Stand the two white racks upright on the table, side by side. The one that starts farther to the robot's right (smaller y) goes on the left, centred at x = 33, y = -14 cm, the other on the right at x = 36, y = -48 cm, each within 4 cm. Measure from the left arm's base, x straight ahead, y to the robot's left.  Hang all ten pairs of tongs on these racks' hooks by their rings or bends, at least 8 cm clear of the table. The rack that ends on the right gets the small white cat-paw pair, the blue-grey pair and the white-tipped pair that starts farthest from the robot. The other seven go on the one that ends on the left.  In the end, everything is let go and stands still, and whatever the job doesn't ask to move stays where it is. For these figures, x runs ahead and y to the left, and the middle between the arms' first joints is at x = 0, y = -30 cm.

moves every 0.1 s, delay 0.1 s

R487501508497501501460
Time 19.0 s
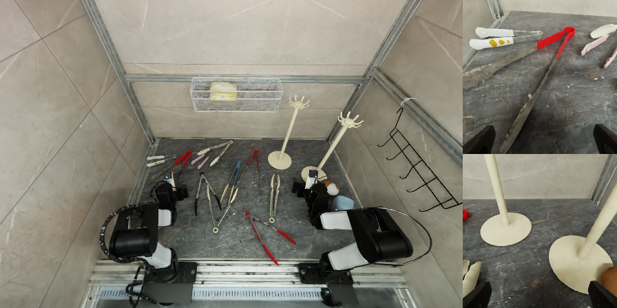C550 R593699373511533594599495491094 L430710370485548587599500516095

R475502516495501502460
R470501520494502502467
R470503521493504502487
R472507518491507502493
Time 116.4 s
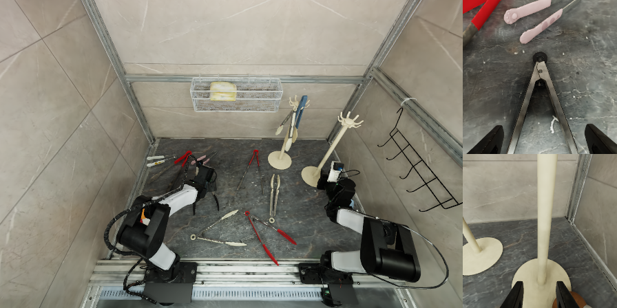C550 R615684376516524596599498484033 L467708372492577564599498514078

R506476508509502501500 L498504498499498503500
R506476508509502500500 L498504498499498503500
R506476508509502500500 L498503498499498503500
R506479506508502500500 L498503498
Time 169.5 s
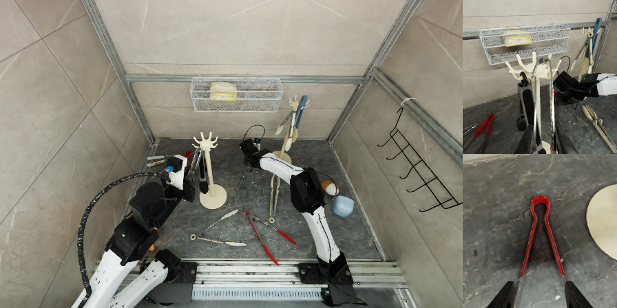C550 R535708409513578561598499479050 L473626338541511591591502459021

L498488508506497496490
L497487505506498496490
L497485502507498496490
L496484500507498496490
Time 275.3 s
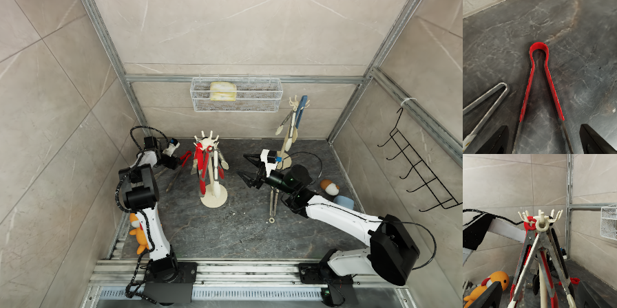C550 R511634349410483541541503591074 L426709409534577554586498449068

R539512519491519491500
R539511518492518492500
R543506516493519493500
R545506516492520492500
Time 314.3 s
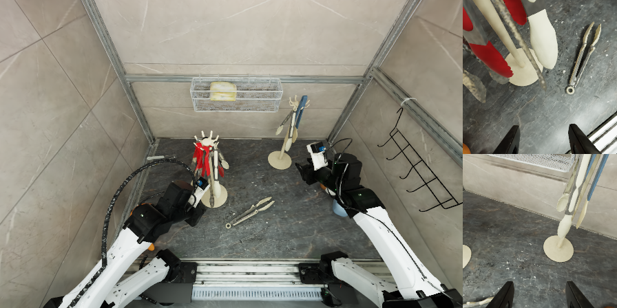C550 R571648361466544583591492541051 L472666324534577553582504443047

R479520491496485495500 L480497508498499500500
R478520491496484494500 L480497512498499500500
R476523490495482494500 L472495519499496499500
R481520491496485495500 L481496516499499499500
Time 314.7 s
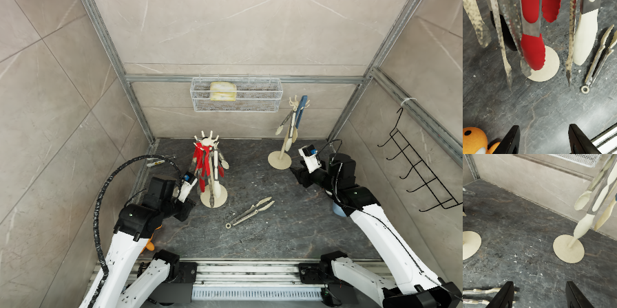C550 R565652359458547577584489553051 L462663328528577557587505451047

R481520490496484495500 L484500520499501499500
R479521489496483495500 L485502524499502498500
R476524488495481494500 L478502532499499498500
R480521489495484495500 L485501527
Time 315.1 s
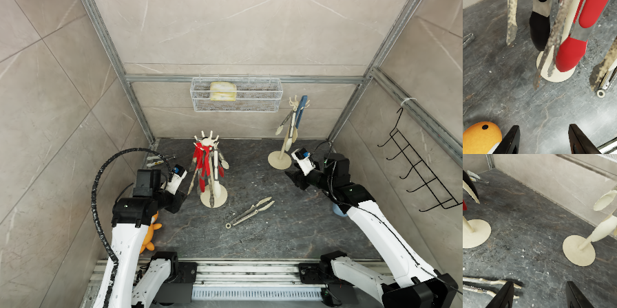C550 R561656358451552570576487563051 L453663333523579557590505457047

R481520488496484495500 L487501531502503498500
R480519488497483496500 L486503535503503497500
R477520487496481495500 L481503541503501497500
R481517488496484496500 L487502535503502498500
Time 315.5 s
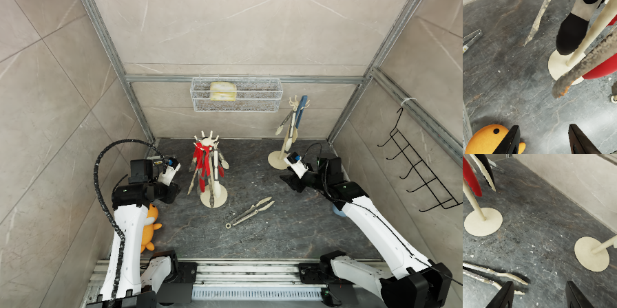C550 R556661356445556561566485573051 L446665342522580556591503459047

R482517487496484496500 L488504536503502498500
R481515487497483497500 L486505537503502498500
R478516486497481497500 L481507543503501497500
R481513488498484497500 L485507536502501497500
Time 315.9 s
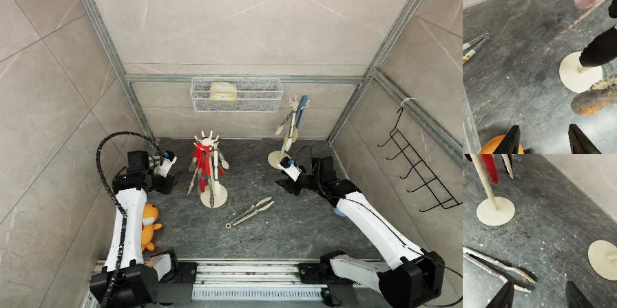C550 R551667354440562551555486582051 L440667352522580556592503460047

R481511488498484497500 L486509535503501497500
R481511487498483498500 L486509537503502497500
R479513487497481497500 L482511542503501497500
R483511488498484498500 L486511535503501497500
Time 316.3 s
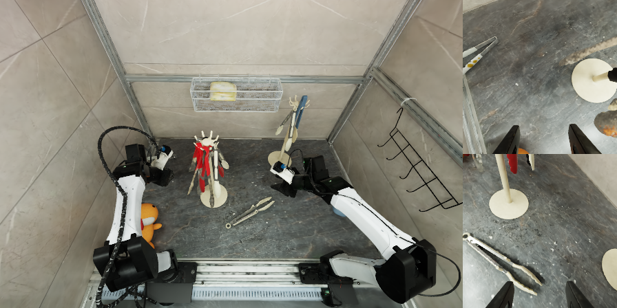C550 R546673352436565541543486589051 L434670362522580556592502461047

R482511487498484498500 L486512534503502497500
R482511485498483499500 L486513536503502497500
R479514484497481498500 L482516543503501497500
R483512486497484499500 L486516534502501497500
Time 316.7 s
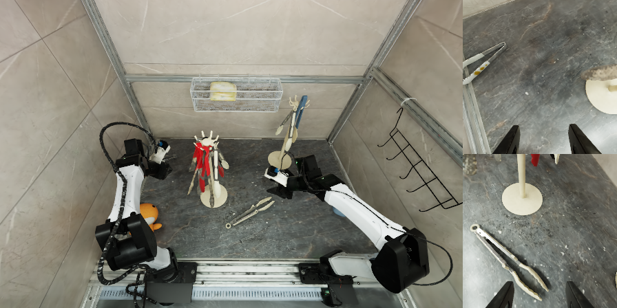C550 R542677350434569531530486594051 L429674371522580556592502462047

R483511486497483499500 L486516533502501497500
R483512485497482499500 L485516535503502497500
R480515484496481498500 L482519542504502497500
R484512484496484499500 L487519533502501497500
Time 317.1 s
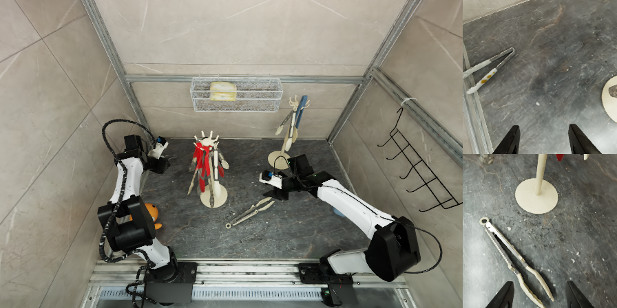C550 R537682348433571520516487598051 L424679381522579557593502462047

R484513483496484499500 L487521532502501497500
R484513483496483499500 L487520534503501497500
R481516482496481499500 L483523540504501497500
R485513483496484499500 L486523531502501497500
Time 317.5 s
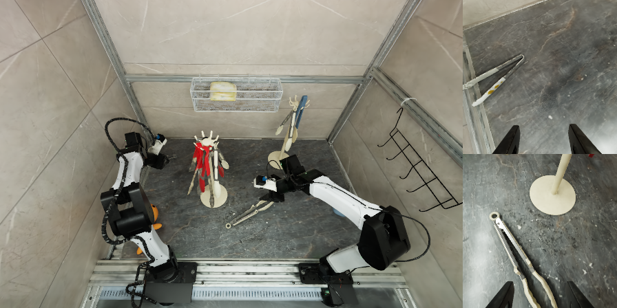C550 R533687346434574510502489599051 L419684391522579558593502462047

R486513482496484499500 L487524530502501497500
R485513482495483500500 L486524532503502497500
R482517480495481499500 L484526538504502497500
R486515481494484499500 L487526530503501496500
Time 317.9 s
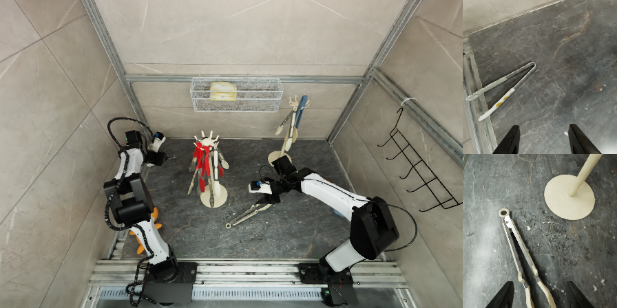C550 R529692343435576500488490599051 L414689400522578559593502463047

R487515480494484499500 L488529528502501496500
R486514480494483500500 L487528530503501496500
R484516480494482500500 L485528536504501497500
R487515480494484500500 L488528529503501497500
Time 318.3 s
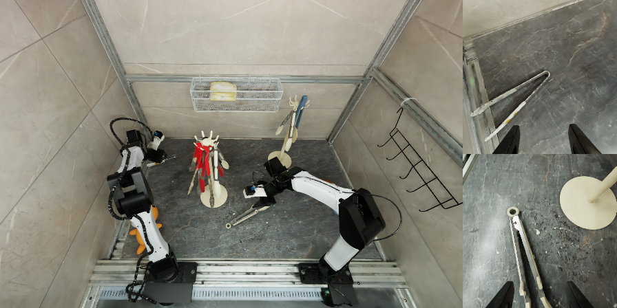C550 R524698341438578490474492596051 L410696409522576561593503463047

R490513480494486500500 L490528523502501496500
R492510482494488500500 L492525520502501496500
R492509482494489500500 L492523519502501496500
R493508483494490500500 L493524517502501496500
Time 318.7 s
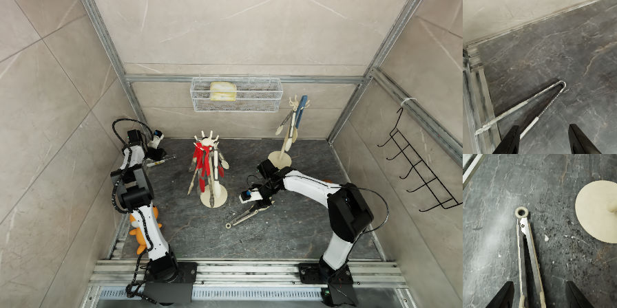C550 R521702339441579482463494593051 L406701417522575563593504463047

R494507483493491500500 L495523513501501496500
R495505485493492500500 L497522511501501496500
R496505485493493500500 L497520510501501496500
R497505484493494500500 L497520509501501496500
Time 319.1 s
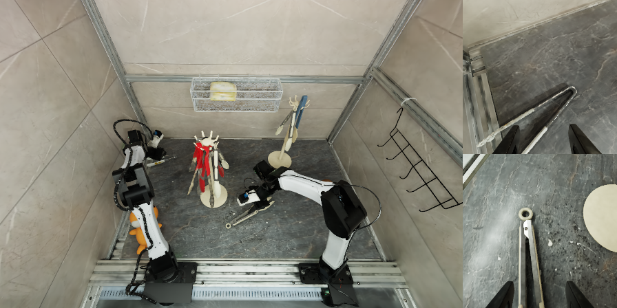C550 R519705338443579478457494590051 L404704420522574564593504463047

R497505484493494500500 L497520509501500496500
R496504484493494500500 L497521508500500496500
R497503486493495500500 L498520507500500496500
R498502486493496500500 L499518505500501496500
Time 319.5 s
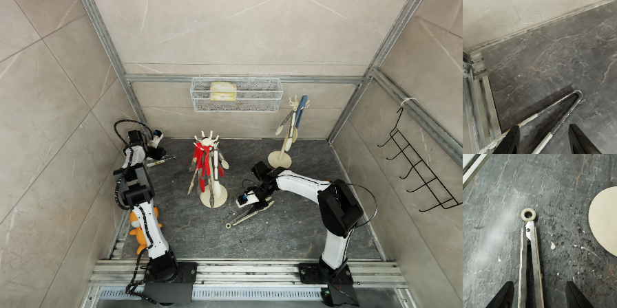C550 R518706337445580476453495588051 L403705422522573565593505463047

R500501487493497500500 L500517503499501496500
R500500487493497500500 L500516502499501496500
R500500487493497500500 L500516502499500496500
R500500487493497500500 L501518500499500495500
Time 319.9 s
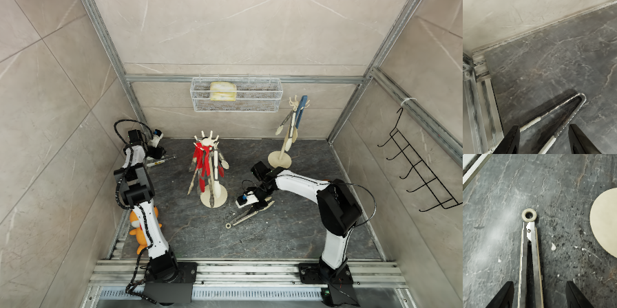C550 R518706336445580475452495588051 L403705423522573565593505463047

R500501488494498500500 L501517500499500496500
R500500491496498500500 L501512500499500497500
R500499495 L501506499
L502502499
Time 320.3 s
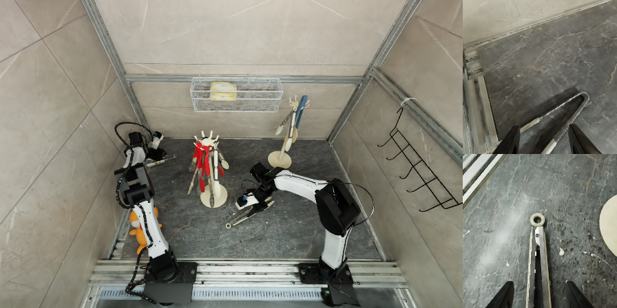C550 R518706334446578470450499587051 L403709424524573564593502463047

hold
hold
L501501498
hold
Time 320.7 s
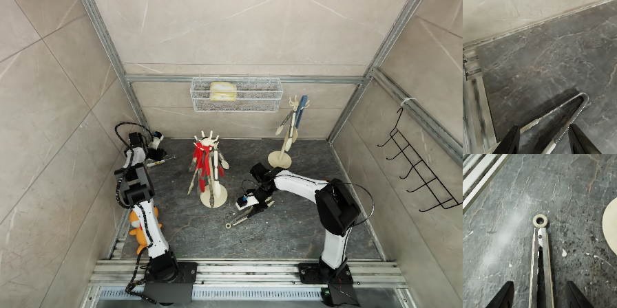C550 R518706333446578469450500587051 L403710424525572564593501463047

hold
hold
L500498500
L500498500
L500498500
L500498500
L500498500
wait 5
R497514500500499500500
R494525499
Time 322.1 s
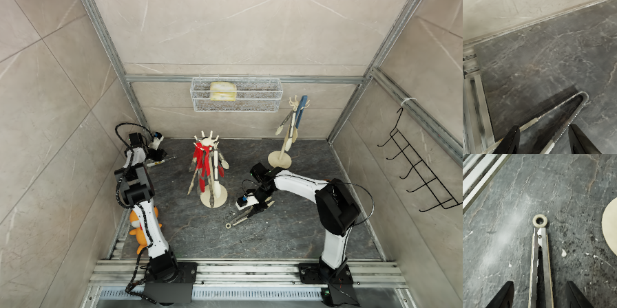C550 R517706333446578469450500587051 L403710423525573564593501463047

R495525498500498500500
R495524494
R495521494
R495520493
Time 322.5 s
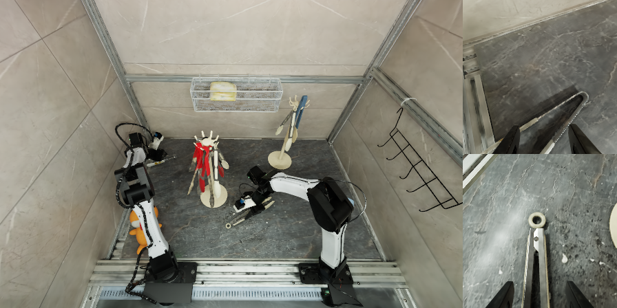C550 R515713333446578468448499585051 L403710423525573564593501463047

R496519493
R498516494
R498514495
R499513495
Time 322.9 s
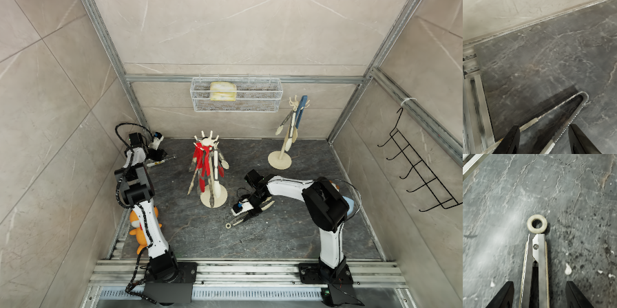C550 R513717332446578468447498585051 L403710423525573564593501463047

R500514494498502499500
R500514494498502498500
R501513494498502498500
R501510494498501498500
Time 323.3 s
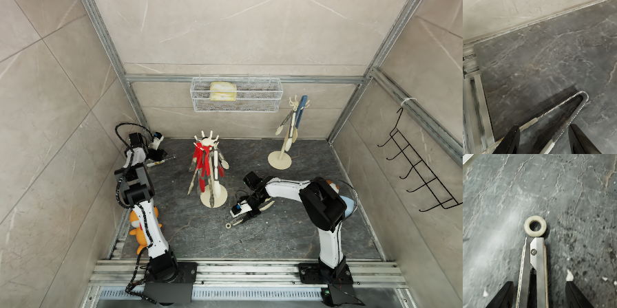C550 R511720331445578468447497585051 L403710423525573564593501463047

R503508495498502498500
R504506495498502498500
R505506496497502498500
R506506495497501498500
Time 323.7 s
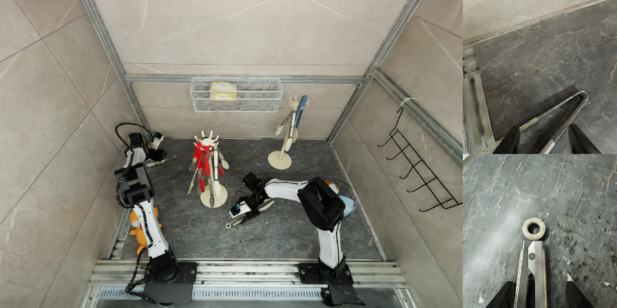C550 R510721331445578469447497585051 L403710423525573564593501463047

R506506495497501498500
R505505496498501498500
R503503497
R502501499
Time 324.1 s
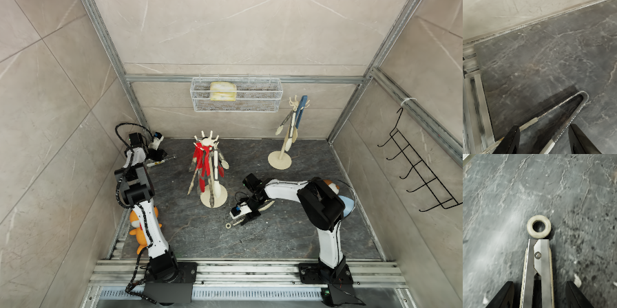C550 R511722330446578468447499585051 L403710423525573564593501463047

hold
hold
R501501500500500500465
R501500500500500499465
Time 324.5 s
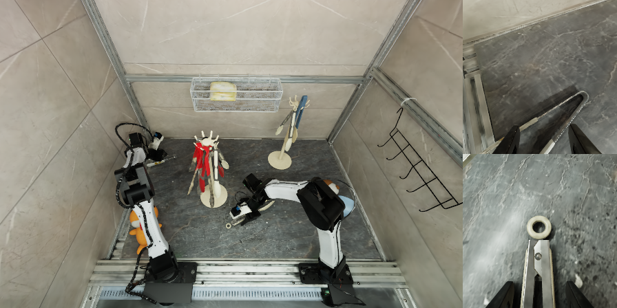C550 R511722330446577467448500585043 L403710423525573564593501463047

R501500502501500499482
R501500502501500499491
R501500502501500499491
R501500502501500499491
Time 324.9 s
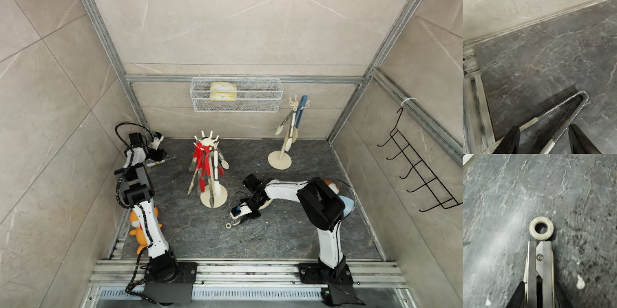C550 R511722329446577467448500585026 L403710423525573564593501463047

R501500502
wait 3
R504485504
R508471506
R510461507501501502490
R509451509502503506490
R507455510504506510490
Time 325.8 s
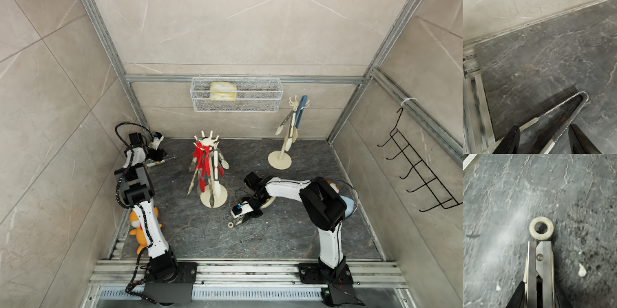C550 R515719330449579466449504586026 L403710423525573564593501463047

R504464509505508513490
R504475509504510514490
R503481510503512516490
R499480518504513518490
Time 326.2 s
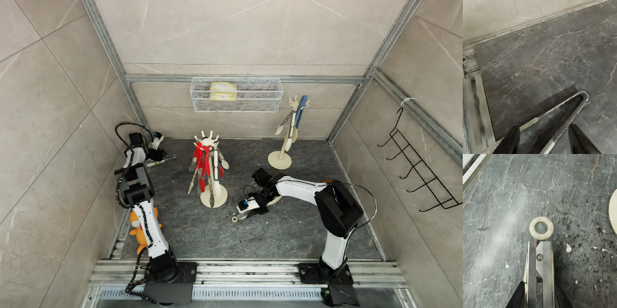C550 R520713333443578475457498590025 L403710423525573564593501463047

R496475523505513520490
R495472528506513521490
R495471531507514521490
R495471536507514520490
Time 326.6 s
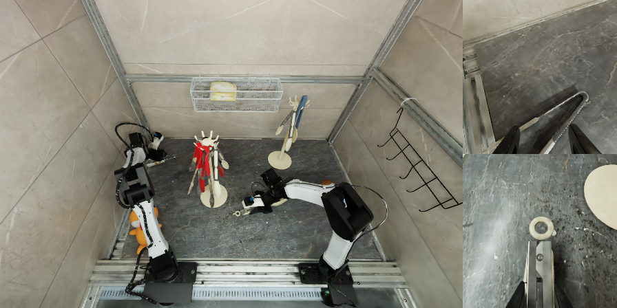C550 R524713338434574486472493596025 L403710423525573564593501463047

R494470541507514520490
R493468547507513520490
R492469549507512520490
R492472548506511518490
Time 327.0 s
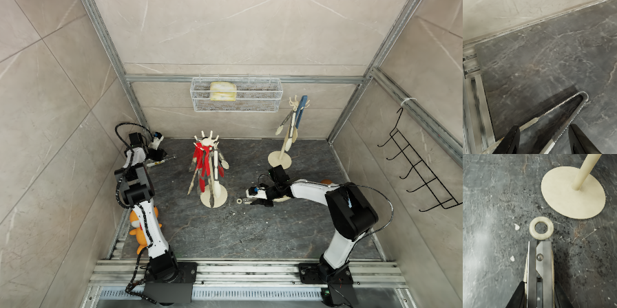C550 R526710350426567502490486599025 L403710423525573564593501463047

R489472550505509517490
R488468552505507517490
R487465554506506518490
R489468541506503516490
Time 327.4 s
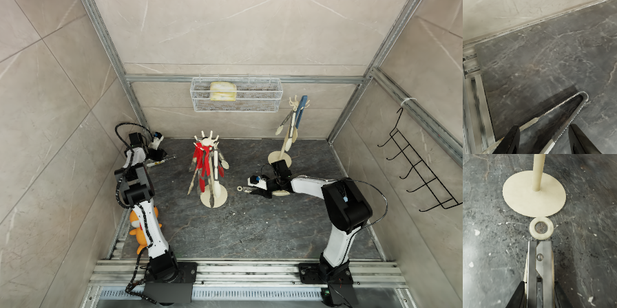C550 R526708364422561512504485599025 L403710423525573564593501463047

R489467537505502516490
R488464538504501516490
R486459545504501517490
R488462536505500515490
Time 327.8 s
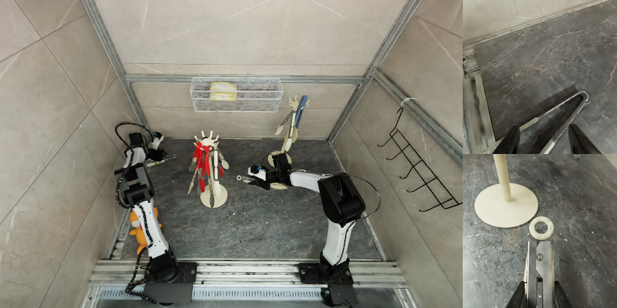C550 R525704376419555518512486598025 L403710423525573564593501463047

R486448532504498517490
R483435530502496520490
R479417523501493522490
R480409511500491523490
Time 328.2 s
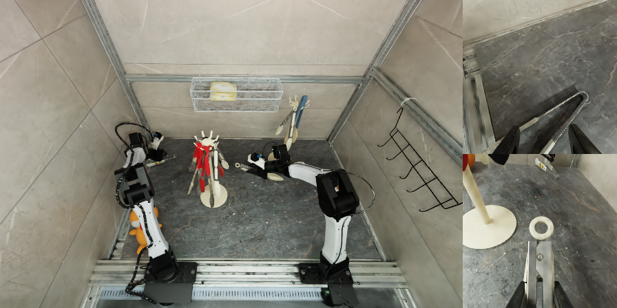C550 R522694387414546521517487598025 L403710423525573564593501463047

R481409493498488522490
R482409483497486521490
R487426482499488517490
R488419478501488516490
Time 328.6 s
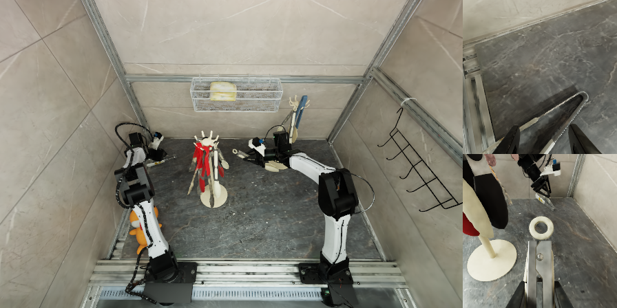C550 R517676390407533515514494599025 L403710423525573564593501463047

R488412474502487517490
R489421477504488515490
R489418474506487515490
R490419471506487514490
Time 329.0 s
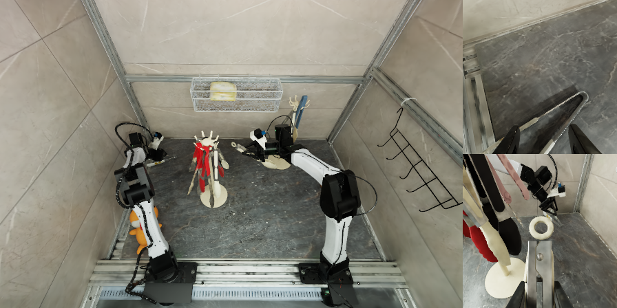C550 R515663388403524509509501600025 L403710423525573564593501463047

R492431475506488512490
R493431473506488512490
R494431471506488512490
R494429469506486512490
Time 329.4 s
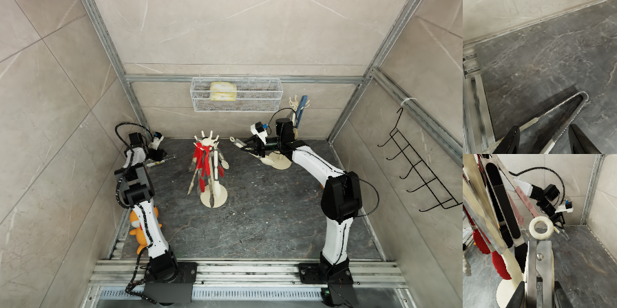C550 R512652385402518503504504600025 L403710423525573564593501463047

R493425468507485513490
R495434472509487512490
R494439470508486511490
R493441469507485511490
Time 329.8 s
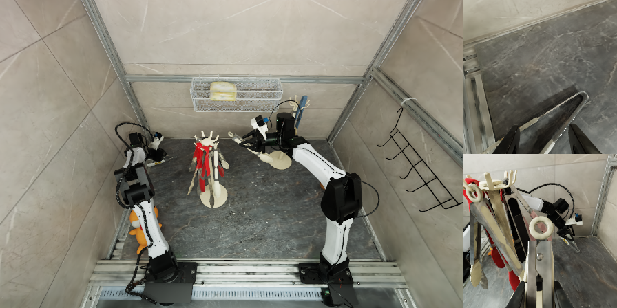C550 R510642381401512495496508600025 L403710423525573564593501463047

R489442468507484511490
R487448469508484510490
R491459474508486508490
R492471479508489506490
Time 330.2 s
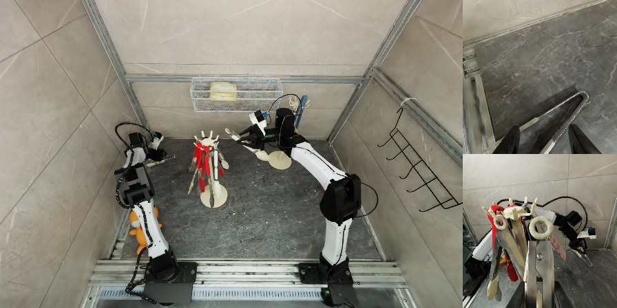C550 R506632376401505486486508599025 L403710423525573564593501463047

R492482485507492505490
R491489488506494504490
R490491489507495504490
R491491489507496504490
